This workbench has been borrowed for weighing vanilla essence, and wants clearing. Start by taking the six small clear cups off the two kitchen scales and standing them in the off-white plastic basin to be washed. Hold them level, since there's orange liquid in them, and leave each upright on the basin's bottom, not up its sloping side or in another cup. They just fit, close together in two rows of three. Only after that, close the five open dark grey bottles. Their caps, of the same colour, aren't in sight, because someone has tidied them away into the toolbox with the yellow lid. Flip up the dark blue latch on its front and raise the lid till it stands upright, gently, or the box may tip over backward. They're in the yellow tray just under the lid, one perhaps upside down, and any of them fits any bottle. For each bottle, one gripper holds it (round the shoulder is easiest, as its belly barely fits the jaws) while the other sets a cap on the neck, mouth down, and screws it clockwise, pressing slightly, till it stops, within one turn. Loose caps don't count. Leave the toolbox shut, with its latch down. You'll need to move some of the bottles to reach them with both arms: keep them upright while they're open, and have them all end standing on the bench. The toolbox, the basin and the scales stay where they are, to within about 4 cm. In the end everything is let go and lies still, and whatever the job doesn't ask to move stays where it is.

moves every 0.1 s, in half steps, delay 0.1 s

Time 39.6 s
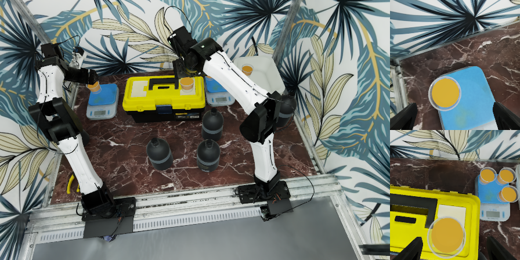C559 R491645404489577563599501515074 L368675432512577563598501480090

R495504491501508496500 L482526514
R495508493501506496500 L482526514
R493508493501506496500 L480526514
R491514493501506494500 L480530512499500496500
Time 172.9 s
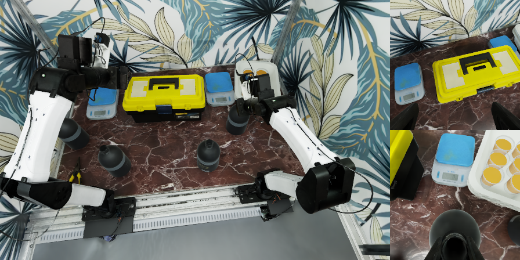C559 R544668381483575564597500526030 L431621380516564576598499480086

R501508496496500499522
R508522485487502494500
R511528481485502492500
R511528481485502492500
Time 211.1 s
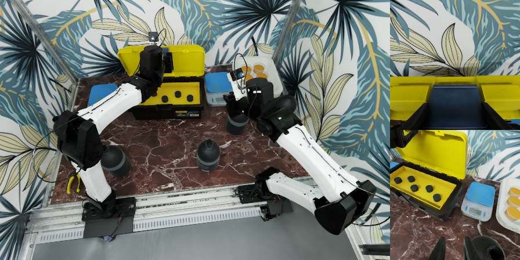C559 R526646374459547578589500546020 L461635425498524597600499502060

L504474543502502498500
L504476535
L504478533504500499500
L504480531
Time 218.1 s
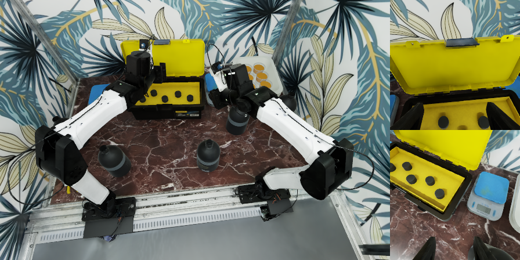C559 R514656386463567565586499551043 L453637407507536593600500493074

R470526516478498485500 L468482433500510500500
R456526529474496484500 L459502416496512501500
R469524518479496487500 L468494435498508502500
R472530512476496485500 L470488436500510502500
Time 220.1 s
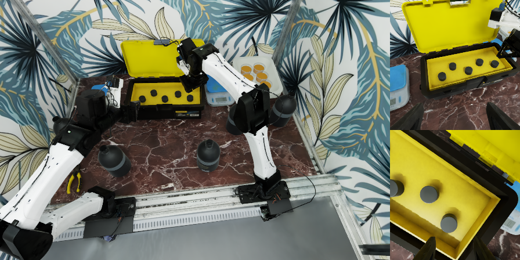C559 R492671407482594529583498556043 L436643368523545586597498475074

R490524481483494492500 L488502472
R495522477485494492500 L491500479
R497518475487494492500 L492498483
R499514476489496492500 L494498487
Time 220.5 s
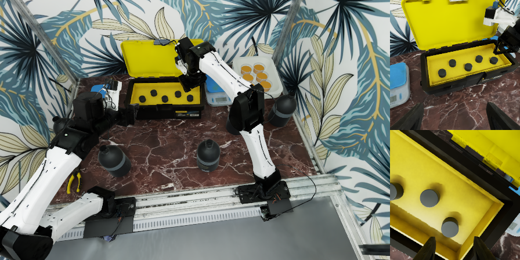C559 R491673407483595526582499557043 L436644366524546585596498474074

R497512477491496495500 L493496489
R497512479491496495500 L493496489
R499514480491496495500 L493496489
R498512484493496495500 L493496491
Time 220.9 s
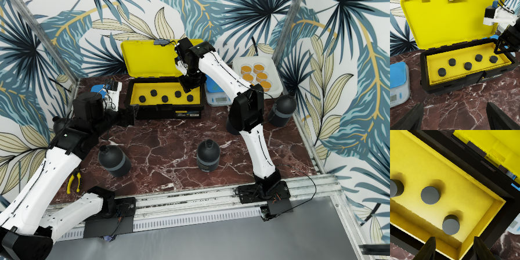C559 R491673406484596524582499557043 L435644366524547585596499474074

R500510488494498497500 L497498494
R499504494
hold
hold
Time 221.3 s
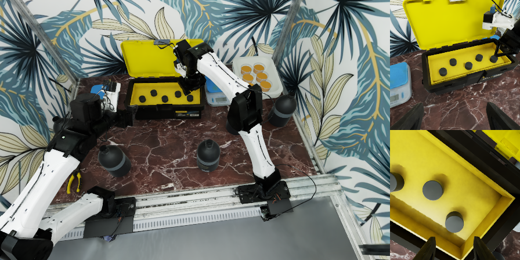C559 R491674404486597522581499558043 L435643365524546585596499473074

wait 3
R497518504
R497532504
R497542504
R497528504
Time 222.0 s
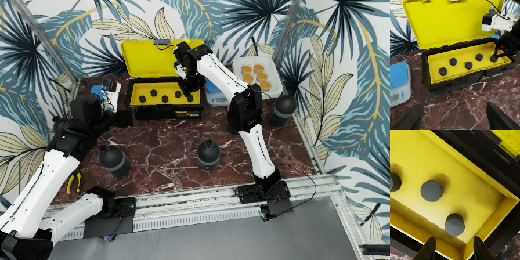C559 R491679404487597519581499558043 L435643365524546585596499473074

R495512509505500505500
R495506509507500505500
R497510506505500505500
R499508504
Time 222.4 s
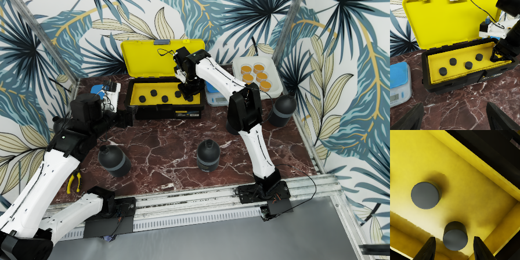C559 R491683404487597519581499558043 L435643365524546585596499473074

R499500506505500505500
R499496506507500505500
R499496506507500505500
R501492504505500505500
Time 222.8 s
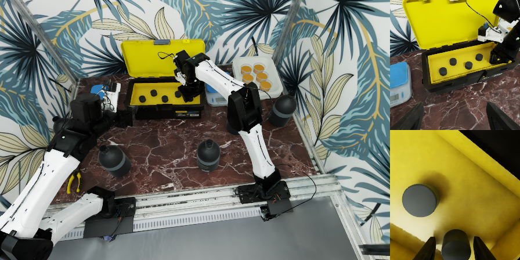C559 R490686405487597519581500558043 L435643365524546585596499473074

R502490502
R504490503
R504490501
R506490501
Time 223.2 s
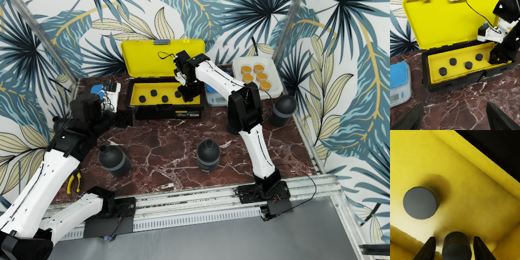C559 R490687405486597520581500559043 L435643365524546585596499473074

R506490501
R506490501
R506490501
R506492501
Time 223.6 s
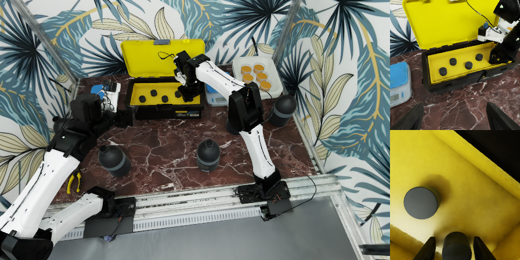C559 R490687405485597521581500559043 L435643365524546585596499473074

R504492499
R502492498
R502492500
R500492502
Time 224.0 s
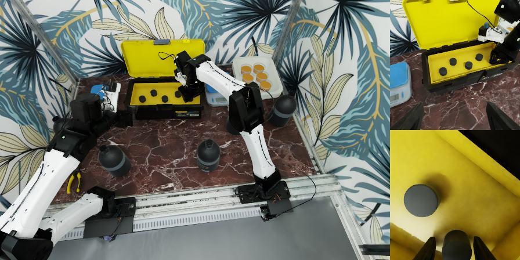C559 R490686405485597521581500559043 L435643365524546585596499473074

R500494500
R500496500
R500496500
hold
hold
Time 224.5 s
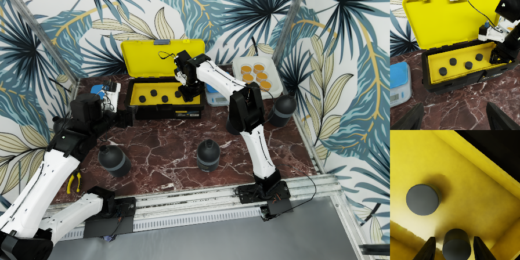C559 R490686405485597521581500559043 L435643365524546585596499473074

hold
hold
R500498500500500498494 L500500502500500500516
R500498500500500498494 L500500502500500500516
R500498502500500500488 L500500500500500500509
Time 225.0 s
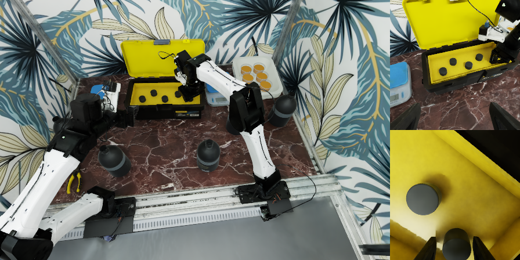C559 R490686404485597521581500559038 L435643365524546585596499473089

R499498504502502500488
R499498506502500500488
R497498504502500500488
R497498504502500500494
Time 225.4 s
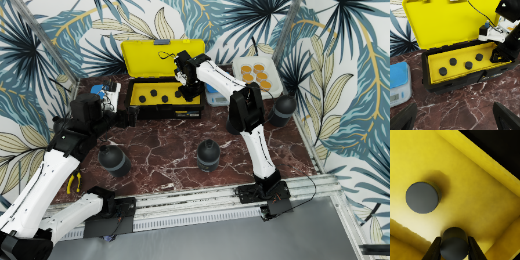C559 R490685404485597521581500559029 L435643365524546585596499473090

R500500502500500500494
R500502502500500500494
R500502502500500500504
R500478500 L529498506505508495500
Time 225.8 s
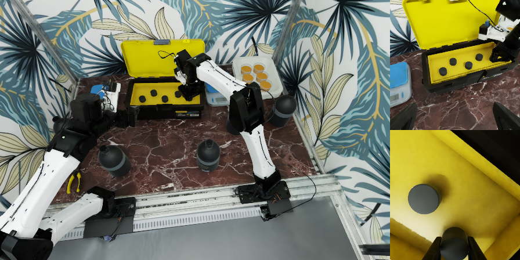C559 R490685405485596521581500559029 L435643365524546585596499473090

R500454500 L561498510509516491500
R500434498 L585498513511520489500
R505466493495500495500 L563496512509514491500
R525488481489506492500 L558490518511512489500
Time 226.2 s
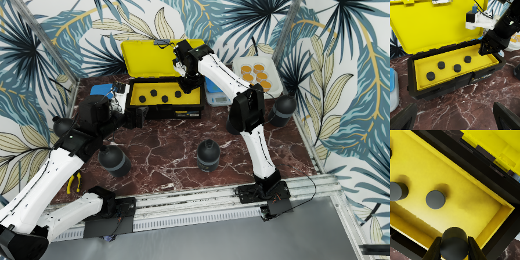C559 R489672407480594528581500559029 L444645365534544583593497464090

R542502475485508488500 L562486520514512488500
R548486476489512491500 L578488520514514486500
R553460477495514495500 L588492520514518486500
R560438476502516498500 L588488522514518484500
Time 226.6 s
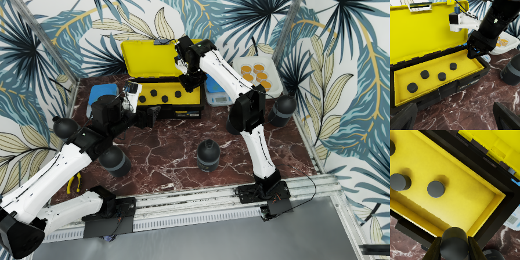C559 R493669404484596523582500557029 L458645367545538581588495454090

R562422474506518501500 L586482523516518482500
R569432465506518501500 L590480522518518482500
R574458457502518498500 L592480518518520482500
R579482454500518498500 L593480516518522482500
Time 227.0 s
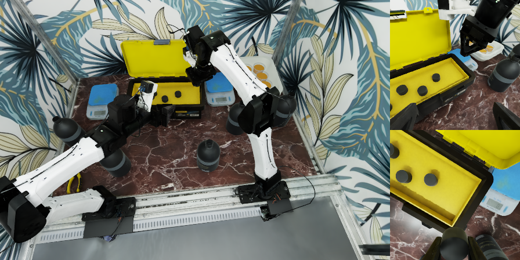C559 R503655398483594529586500551029 L471645370555530578583493445090

R576494459502518498500 L593478516517522480500
R571498463506518501500 L593476516519522480500
R569500467508516503500 L595472514519524480500
R567502468510516503500 L597464515519524478500
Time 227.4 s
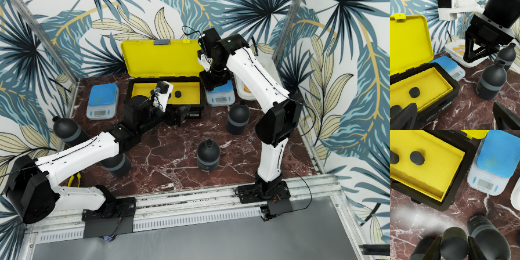C559 R514653390486594530590499545029 L484647372563524574577491437090

R567504468510516503500 L599456517521526479500
R567508468510516503500 L599448517523526477500
R568508471508516503500 L599454515523526477500
R572510473508516503500 L599464513523526477500
